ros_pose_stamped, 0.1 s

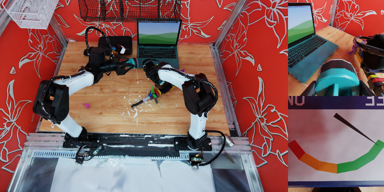R 319 -166 60, 20 -38 -90, -83 -56 5, 33. L 393 53 200, 42 -87 -27, -86 -47 20, 62. Camera -154 -33 869, 46 0 -89, 2 -100 1
right_pose: {position: {x: 0.3187, y: -0.1664, z: 0.0597}, orientation: {x: 0.863, y: -0.455, z: 0.183, w: 0.125}}
right_gripper: {position: 0.0331}
left_pose: {position: {x: 0.3930, y: 0.0529, z: 0.1997}, orientation: {x: 0.713, y: -0.353, z: 0.477, w: 0.374}}
left_gripper: {position: 0.0615}

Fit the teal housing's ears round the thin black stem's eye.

right_pose: {position: {x: 0.3233, y: -0.1896, z: 0.0866}, orientation: {x: 0.822, y: -0.509, z: 0.215, w: 0.138}}
right_gripper: {position: 0.0210}
left_gripper: {position: 0.0504}
